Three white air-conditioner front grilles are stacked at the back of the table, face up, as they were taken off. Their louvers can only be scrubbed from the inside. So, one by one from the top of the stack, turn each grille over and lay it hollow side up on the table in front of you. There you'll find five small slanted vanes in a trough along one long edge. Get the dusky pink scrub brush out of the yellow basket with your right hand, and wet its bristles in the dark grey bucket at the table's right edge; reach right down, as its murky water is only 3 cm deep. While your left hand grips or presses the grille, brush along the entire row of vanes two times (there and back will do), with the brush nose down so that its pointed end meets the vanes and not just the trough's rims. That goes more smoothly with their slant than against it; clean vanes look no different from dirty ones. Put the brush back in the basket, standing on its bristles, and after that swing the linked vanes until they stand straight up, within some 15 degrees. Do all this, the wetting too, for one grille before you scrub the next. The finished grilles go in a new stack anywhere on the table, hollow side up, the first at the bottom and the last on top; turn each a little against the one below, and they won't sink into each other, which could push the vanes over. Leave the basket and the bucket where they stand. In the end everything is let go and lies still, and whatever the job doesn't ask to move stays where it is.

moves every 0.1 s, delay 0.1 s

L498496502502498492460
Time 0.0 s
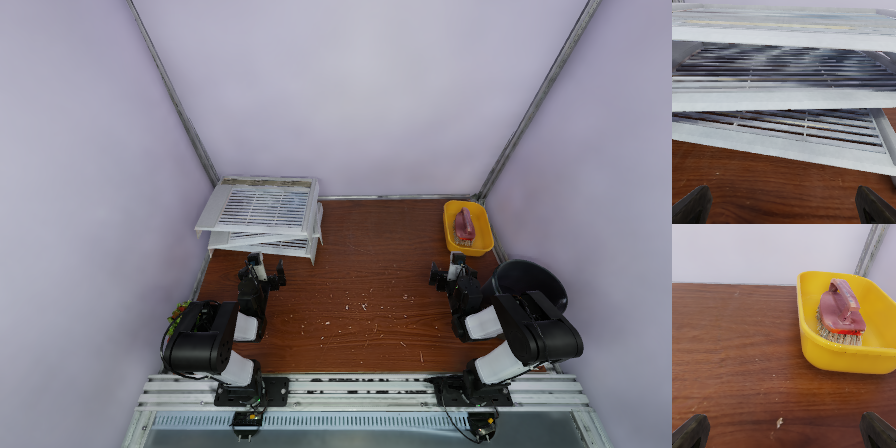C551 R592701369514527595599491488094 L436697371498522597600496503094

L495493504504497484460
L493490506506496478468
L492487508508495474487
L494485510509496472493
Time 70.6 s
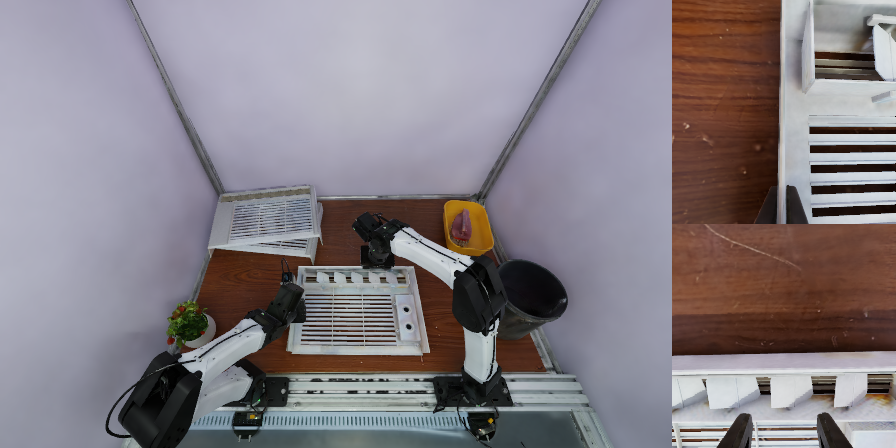C551 R528699367500597523600501497041 L462715341510581557599490497006

R501500491497499498500
R501499494
R501499498
hold
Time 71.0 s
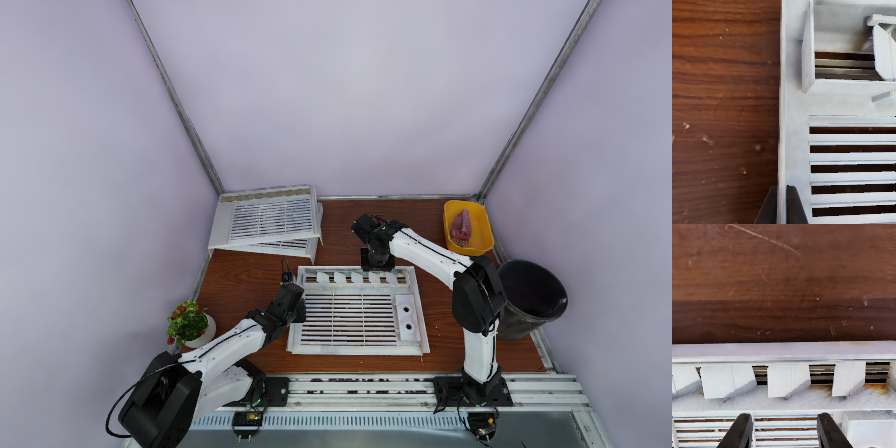C551 R528699364501598520600499498041 L462715341510581557599490497006

hold
hold
hold
R499515501
R499530501
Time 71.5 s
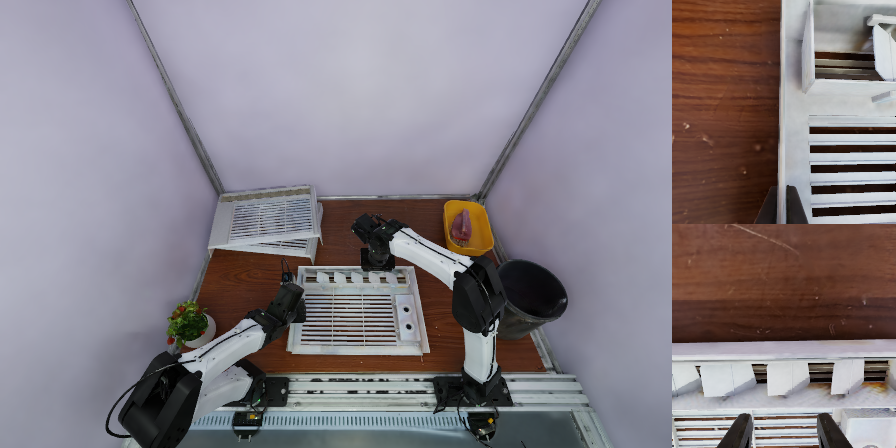C551 R528699364501598520600499498041 L462715341510581557599490497006

R499535500
R499539500
R497536502
R496534503
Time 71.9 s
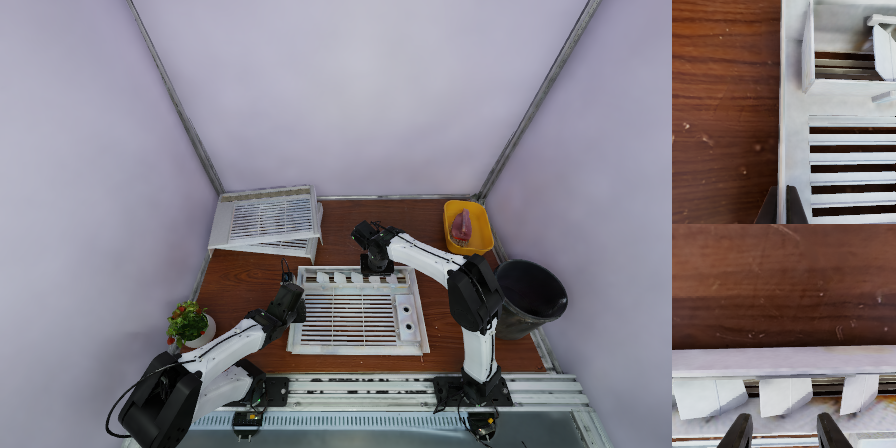C551 R528709364502598519600498498041 L462715341510581557599490497006

R497534502
R500525502
R503516501
R506505501
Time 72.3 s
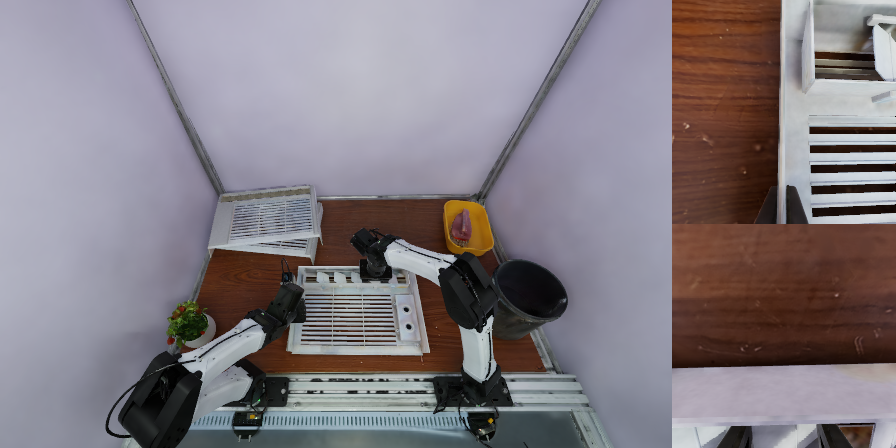C551 R528716364502598520600499498041 L462715341510581557599490497006

R509499501
R511494500
R512490500
R514487500
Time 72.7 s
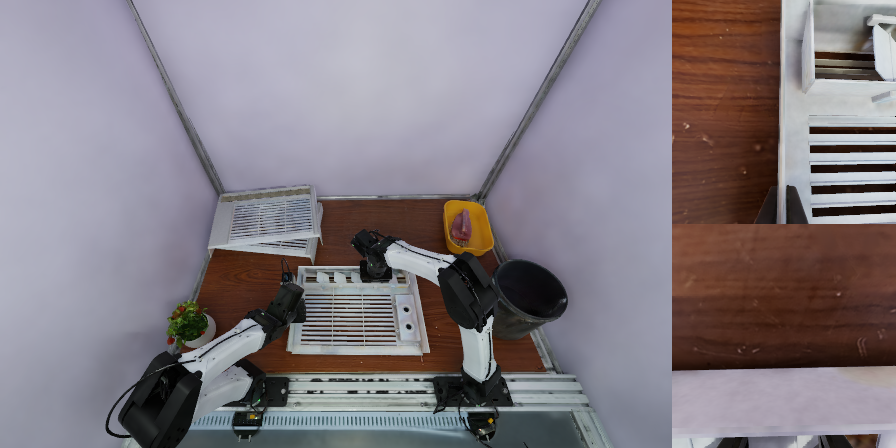C551 R529716364501598520600499498042 L462715341510581557599490497006

R516485499
R517487498
R518489497
R518492497
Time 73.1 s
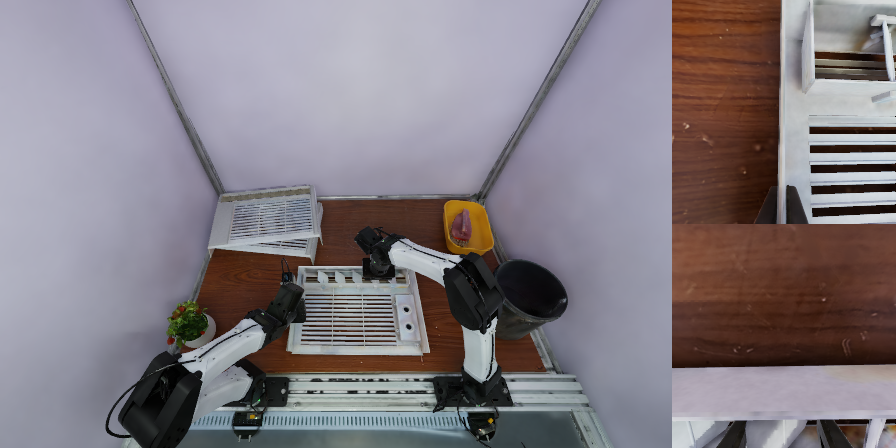C551 R531713365500598520600501498042 L462715341510581557599490497006

R516494497
R513495497
R511496496
R510496496
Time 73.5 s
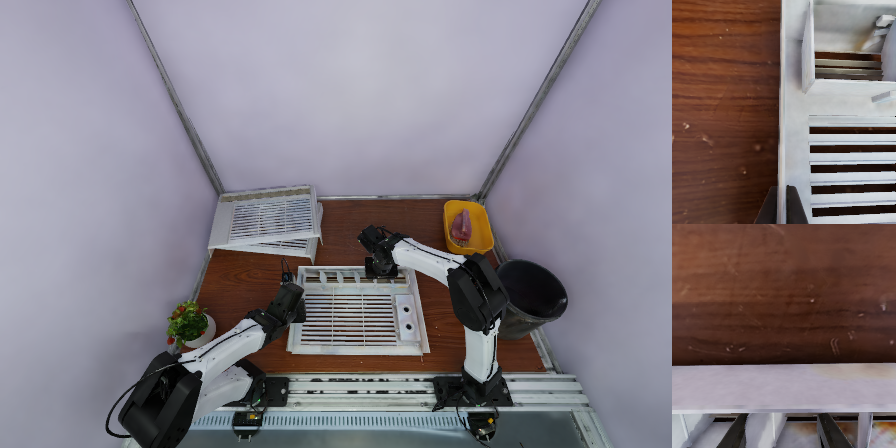C551 R532713365500598520600501498042 L462715341510581557599490497006

R511496496
R510496497
R509496498
R506497499
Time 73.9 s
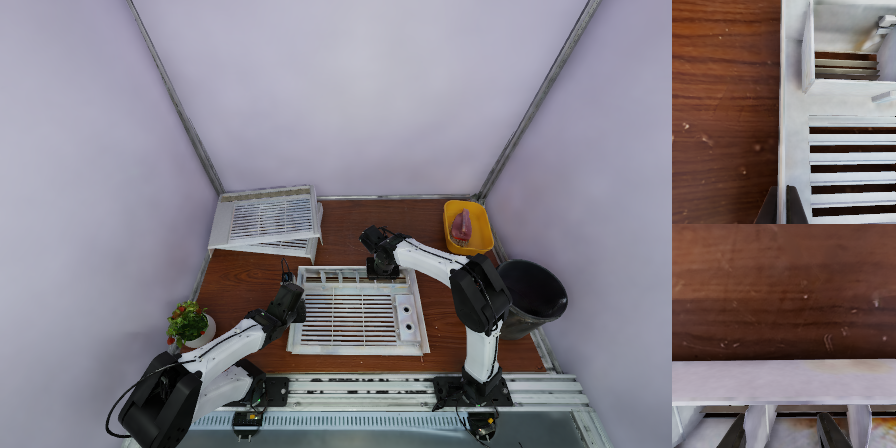C551 R534712364500598520600500498042 L462715341510581557599490497006

R503499500
hold
hold
hold
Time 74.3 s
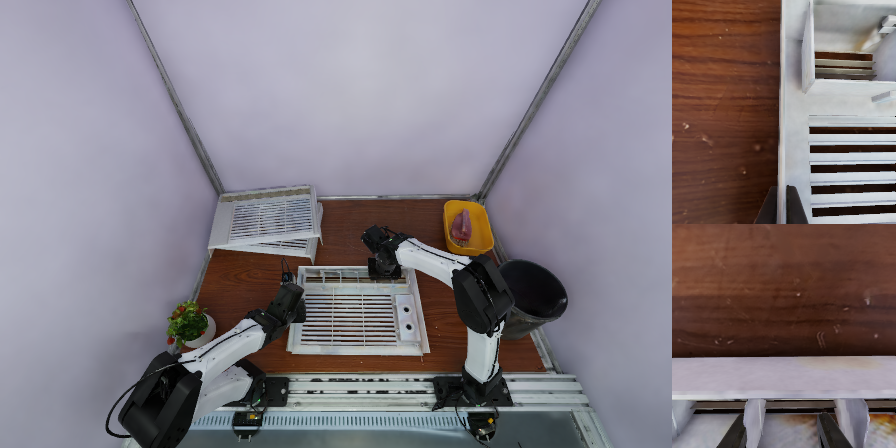C551 R534712364500598520600500499042 L462715341510581557599490497006

R494498501 L500500499500500500537
R487496501 L500500499500500500537
R487481501 L498493494500499501525
R488467502 L497486490
R490458501 L496479486
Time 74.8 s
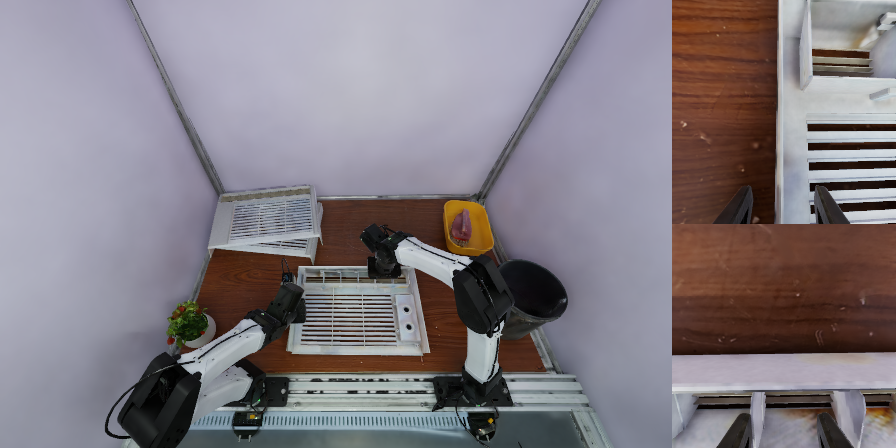C551 R533707364501598521600499499042 L462714339511582557599489496042

R493469499 L495483490
R505478485503501501500 L493478488500497502500
R514484473506501502500 L492474484500497502500
R514489474506501502500 L493474486500497502500
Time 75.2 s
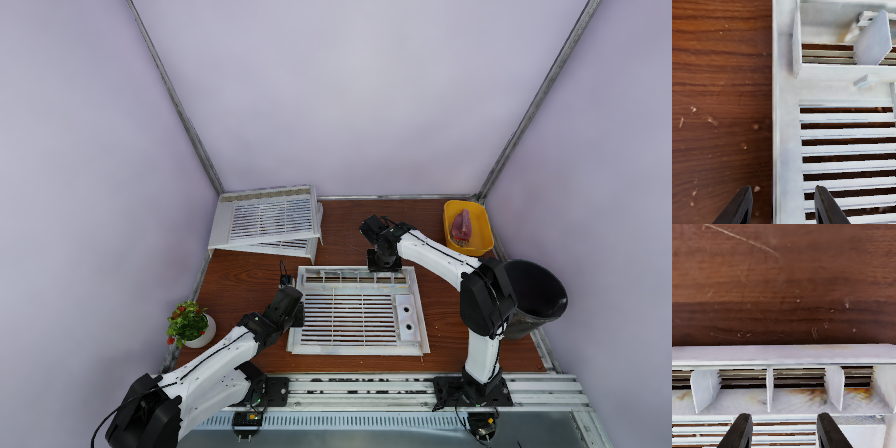C551 R536700360502598522600498498042 L462708334513581557599489494042

R512490479509501504500 L485473498503494499500
R511496482512501505500 L477475508503491498500
R511501481510501505500 L477478512503491497500
R511498481512501505500 L480477519505493495500
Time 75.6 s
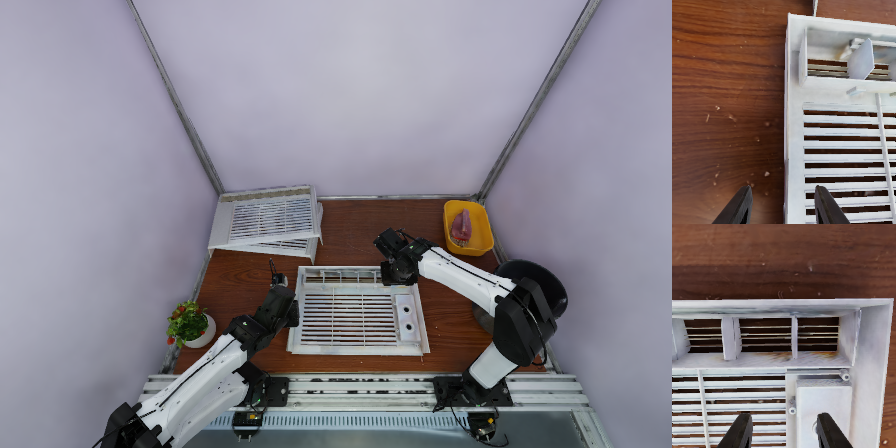C551 R545698349502596528600499498042 L457701335510579560599486502042

R510495484514501507500 L483476525507495493500
R511497483513501506500 L484477527508495493500
R512496482512502506500 L486472532510496491500
R511496484512502506500 L486469537512496490500
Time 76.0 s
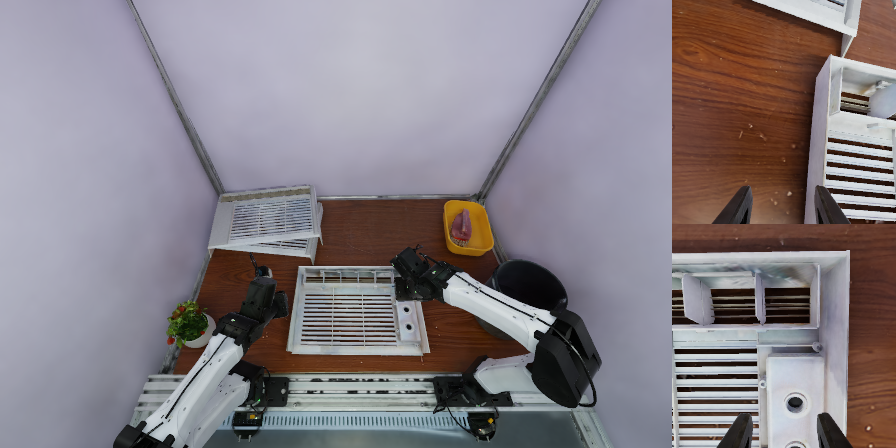C551 R552697341499592538600502498042 L450697341510576564597479511042

R512497482512501505500 L484468540513495490500
R513498482511501505500 L484467541514496490500
R512497483511501505500 L484465542515496490500
R513497483511502504500 L482462544516495489500
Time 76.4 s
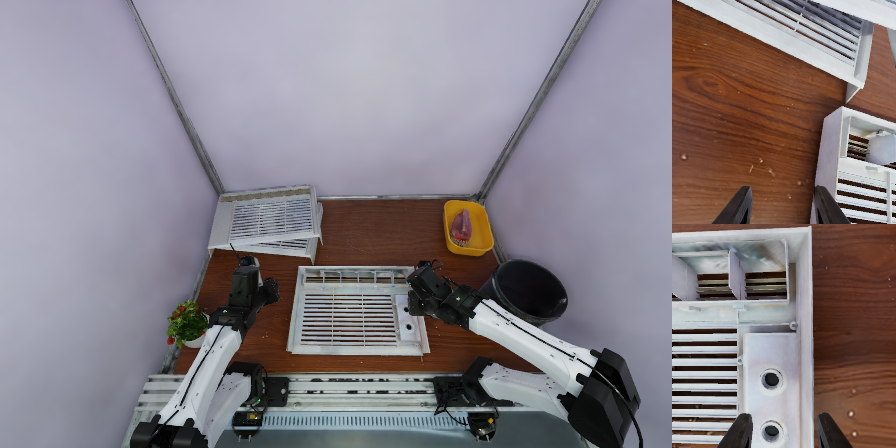C551 R559697332496588548600506498042 L442693351509571570593469520042

R507498490508502503500 L489467534514497492500
R504504497505502502500 L489467534514496492500
R503510502503502502500 L486465537515494490500
R502513502503501502500 L482467538515492490500
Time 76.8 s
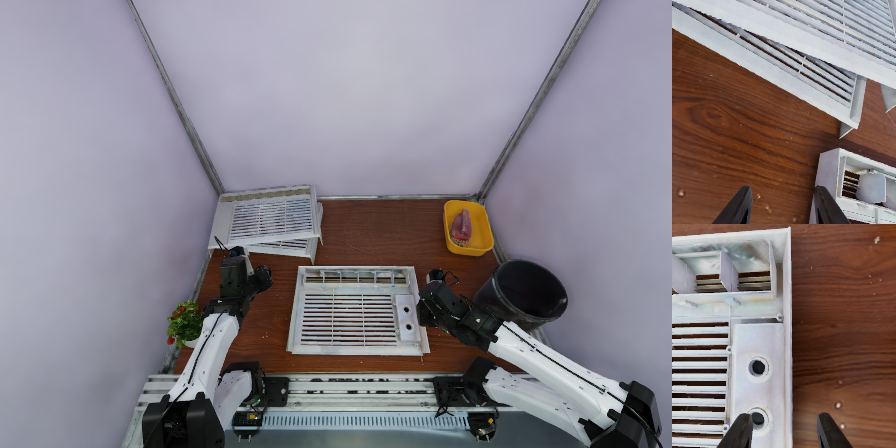C551 R563698328495585553600507498042 L437689359511565575589460522042

R497513509504501503500 L482469539517489487500
R492511517504500503500 L485469538518488486500
R490515523504500503500 L490473530516491489500
R488516524503499503500 L493476520512494493500
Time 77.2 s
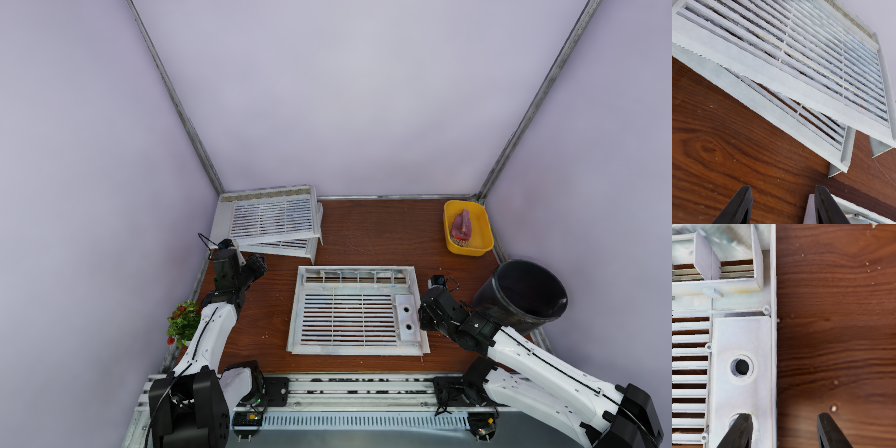C551 R564703330496584555600507497042 L432686368509556582581448527042

R487515522503498504500 L497479512509497496500
R485510520504498505500 L498484508507498498500
R485506518504498506500 L498486507505499498500
R486505516504498506500 L498488506505499499500
